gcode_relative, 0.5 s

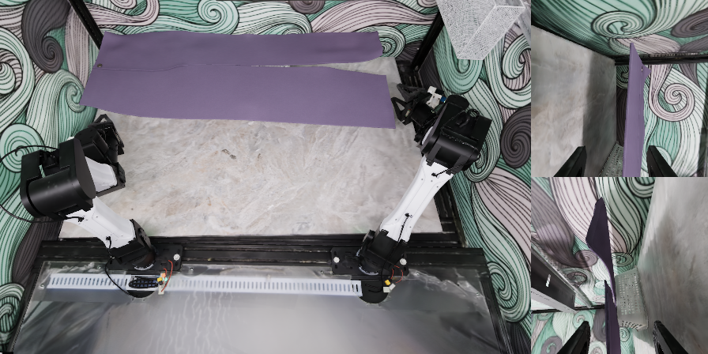R 514 -437 96, 84 54 -7, -9 0 -100, 51. L 372 459 113, 91 33 -24, 25 1 97, 51. Camera -183 -49 862, 46 3 -89, 2 -100 -2

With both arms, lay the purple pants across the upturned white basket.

T1 G91 G1 X-0.3 Y0.2 Z-0.7 A0.0 B-0.4 C0.2 S52.1
T2 G91 G1 X-0.3 Y0.2 Z-0.6 A0.2 B0.2 C-0.1 S52.1
